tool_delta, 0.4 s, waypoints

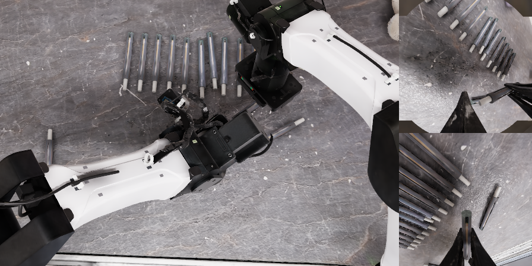R 116 766 337, -1 100 -2, 62 -2 -78, 13. L 27 779 271, 9 83 55, 74 -42 53, 0. Camera 838, 0 94 33, 100 0 0

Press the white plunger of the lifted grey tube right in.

R509498495501502505487 L505510495499503499500
